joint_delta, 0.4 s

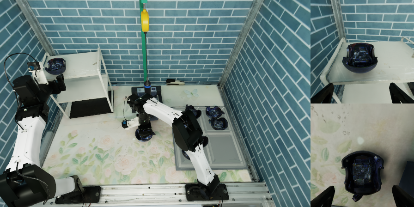R joints 43 126 109 -71 -4 -57, 311 3 85, -3 7 -100, 98 17 -2, 91. L joints 18 73 70 -7 10 2, 418 410 387, 98 14 -17, 14 -99 0, 89. Camera -148 -47 896, 62 -2 -78, -2 -100 1

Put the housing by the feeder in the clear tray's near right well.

R500500500500500500501 L499498495497499500501
